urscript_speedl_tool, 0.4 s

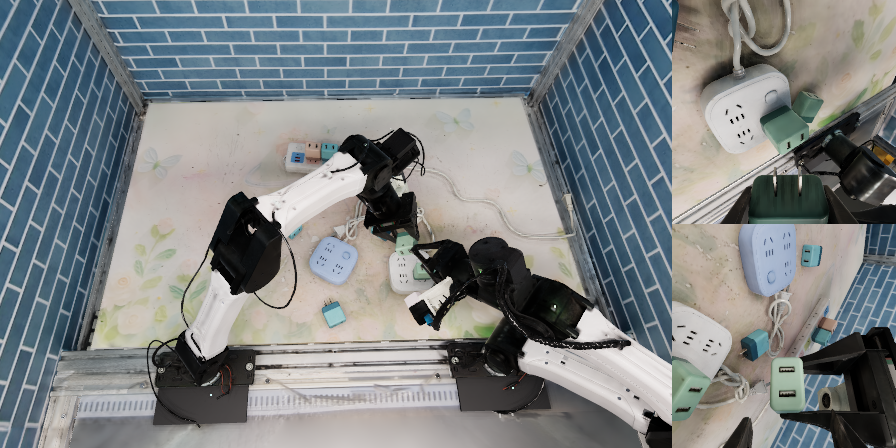R 179 728 306, -57 57 59, -50 -81 29, 47. L 155 760 367, 50 81 -30, 84 -54 -5, 40. Camera 901, 1 89 46, 100 -1 0

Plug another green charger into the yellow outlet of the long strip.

speedl(in_tool([-0.011, -0.006, 0.066, 0.02, -0.02, 0.00]), a=5) # right
rq_move(127) # right
speedl(in_tool([0.000, -0.001, 0.001, 0.00, 0.00, 0.00]), a=5) # left
rq_move(255) # left
